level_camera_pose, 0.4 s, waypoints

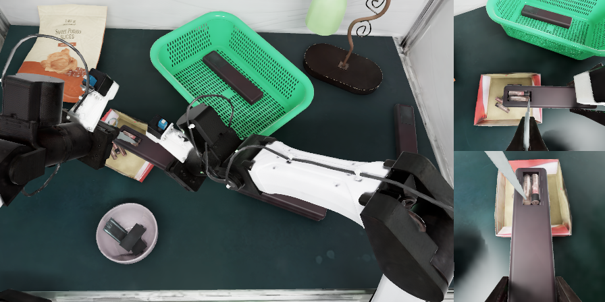R -74 647 312, -57 76 32, 49 -1 87, 47. L -184 549 324, 35 72 60, 87 -3 -48, 4. Camera 728, 4 88 47, 100 -5 0
R482662328443576532549499587047 L454637331535572560587497452004

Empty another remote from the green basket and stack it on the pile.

R482662328443576532549499587000 L454639332535570562588498452000
